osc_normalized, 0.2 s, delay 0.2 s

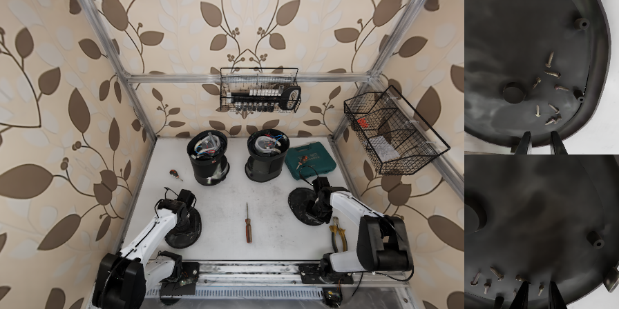R 218 -302 19, -1 0 -100, -52 -85 1, 16. L 150 267 51, 0 1 -100, 14 -99 -1, 16. Camera -97 55 909, 61 2 -79, 1 -100 -2

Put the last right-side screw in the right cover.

[0.018, 0.035, 0.128, 0.042, -0.088, 0.181, 0.66, 0.041, -0.022, 0.136, 0.013, -0.064, 0.027, 0.66]
